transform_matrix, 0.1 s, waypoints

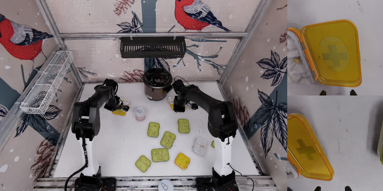R 435 -159 60, 20 4 -98, -97 15 -19, 24. L 456 257 53, 24 -3 -97, -89 39 -23, 24. Camera -133 59 872, 65 0 -76, 0 -100 -1
right matrix: -0.137 -0.970 0.203 0.435 -0.988 0.148 0.041 -0.159 -0.070 -0.195 -0.978 0.060; gripper: 0.024
left matrix: -0.390 -0.889 0.238 0.456 -0.918 0.394 -0.033 0.257 -0.065 -0.231 -0.971 0.053; gripper: 0.024

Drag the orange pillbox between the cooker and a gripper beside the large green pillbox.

right matrix: -0.141 -0.970 0.198 0.435 -0.987 0.152 0.043 -0.158 -0.072 -0.190 -0.979 0.061
left matrix: -0.379 -0.902 0.206 0.462 -0.925 0.378 -0.042 0.263 -0.040 -0.207 -0.978 0.027
